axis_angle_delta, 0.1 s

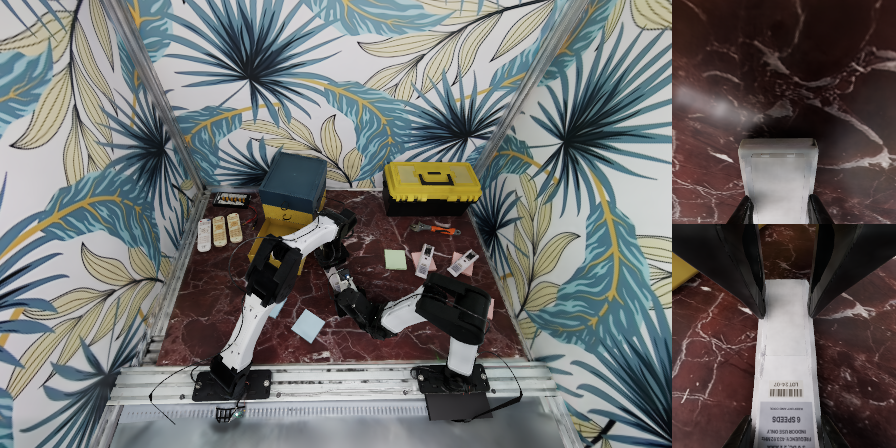R 270 -1 13, 74 32 -60, 39 -92 0, 40. L 347 30 32, -7 -3 -100, 40 -92 -1, 32. Camera -113 76 901, 60 -6 -80, -3 -100 5

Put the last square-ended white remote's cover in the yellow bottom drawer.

right position: -0.1 -0.1 -0.2; rotation: -0.83 0.55 -0.07 1.3; gripper: 0.0
left rotation: -0.13 0.03 -0.99 0.2; gripper: 3.0
